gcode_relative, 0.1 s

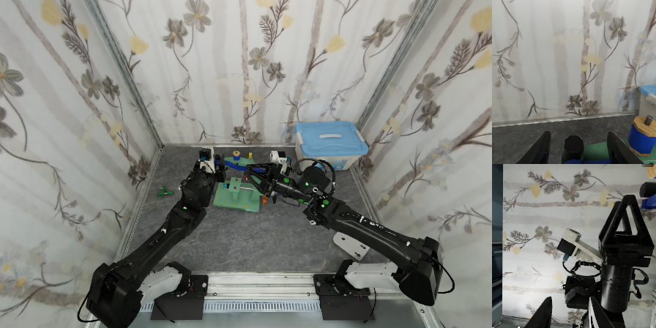R 243 48 409, 37 92 13, 5 12 -99, 34. L 361 170 340, 99 -17 2, -17 -99 2, 52. Camera -126 60 897, 63 0 -78, 0 -100 0

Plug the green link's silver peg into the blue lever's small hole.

T1 G91 G1 X0.0 Y0.0 Z0.0 A0.0 B0.0 C0.0 S33.2
T2 G91 G1 X-3.1 Y11.3 Z0.7 A-1.8 B1.3 C2.7 S67.9
